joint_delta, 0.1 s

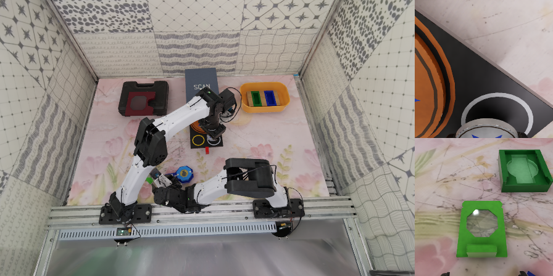R joints 89 118 60 19 38 25, 115 176 53, 62 60 -50, 69 -72 0, 46. L joints -51 134 128 -81 -1 0, 297 -53 110, 3 -5 -100, -77 -64 0, 46. Camera -187 -10 941, 49 -2 -87, -4 -100 0

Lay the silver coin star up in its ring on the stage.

R500500500500500500501 L495508506497495495494
